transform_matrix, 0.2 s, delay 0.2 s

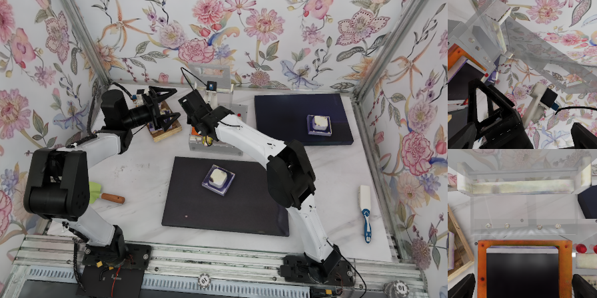R 455 58 163, 78 1 -62, -4 -100 -7, 93. L 422 167 241, 58 -81 -8, 16 2 99, 93. Camera -149 -29 865, 55 4 -83, 7 -100 1
right matrix: 0.623 -0.039 0.782 0.455 -0.076 -0.997 0.011 0.058 0.779 -0.067 -0.624 0.163; gripper: 0.093
left matrix: 0.799 0.156 0.581 0.422 0.586 0.018 -0.810 0.167 -0.137 0.988 -0.077 0.241; gripper: 0.093

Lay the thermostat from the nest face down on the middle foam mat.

right matrix: 0.622 -0.058 0.781 0.457 -0.068 -0.998 -0.020 0.059 0.780 -0.040 -0.624 0.150; gripper: 0.094
left matrix: 0.801 0.029 0.599 0.400 0.599 0.009 -0.801 0.164 -0.028 1.000 -0.010 0.257; gripper: 0.094
